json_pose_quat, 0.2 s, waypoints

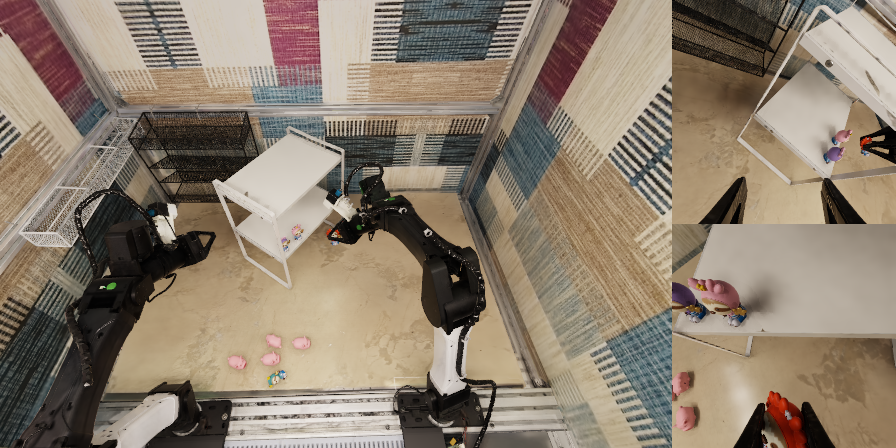R 425 -60 178, 19 71 -67, 82 -49 -29, 26. L 330 254 299, 81 -32 -48, -7 -88 47, 52. Camera -117 -60 898, 63 -1 -78, -3 -100 -1
{"right": {"position": [0.425, -0.060, 0.178], "rotation": [0.306, -0.823, -0.399, -0.264], "gripper": 0.026}, "left": {"position": [0.330, 0.254, 0.299], "rotation": [0.232, 0.858, 0.080, 0.452], "gripper": 0.052}}

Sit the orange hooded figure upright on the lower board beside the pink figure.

{"right": {"position": [0.432, -0.050, 0.184], "rotation": [0.359, -0.745, -0.482, -0.288], "gripper": 0.019}, "left": {"gripper": 0.053}}
